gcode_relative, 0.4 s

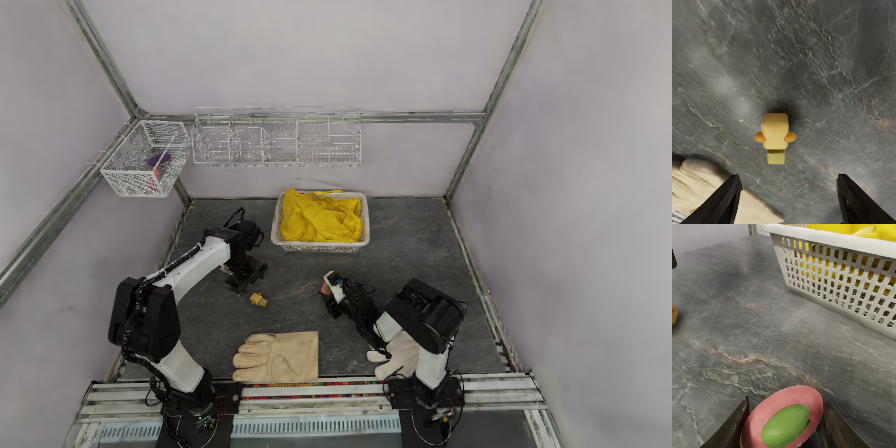R 294 -34 37, 69 62 -37, 67 -75 -2, 49. L 289 199 85, -1 -6 -100, 86 -50 2, 70. Camera -111 -43 879, 63 -3 -77, -3 -100 1

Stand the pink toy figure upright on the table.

T1 G91 G1 X-0.5 Y-0.3 Z-7.6 A-0.2 B0.5 C0.2 S6.9
T2 G91 G1 X0.3 Y0.5 Z0.3 A0.1 B-0.2 C0.0 S71.2
